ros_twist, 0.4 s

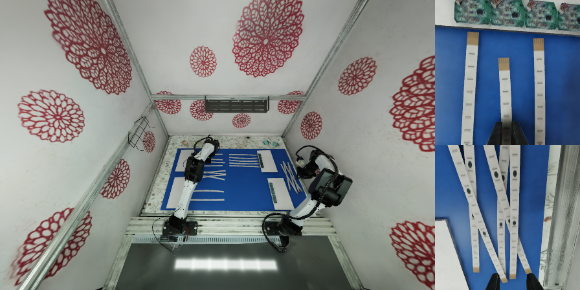R 292 -497 78, -1 1 -100, -7 -100 -1, 23. L 463 204 17, 5 45 -89, 100 4 8, 8. Camera -94 83 881, 65 0 -76, 0 -100 0

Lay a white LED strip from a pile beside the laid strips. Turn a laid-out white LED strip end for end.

right_twist: {linear: {x: 0.003, y: 0.003, z: 0.000}, angular: {x: 0.00, y: 0.00, z: 0.00}}
right_gripper: {position: 0.023}
left_twist: {linear: {x: 0.000, y: -0.001, z: 0.000}, angular: {x: 0.00, y: 0.00, z: 0.00}}
left_gripper: {position: 0.005}
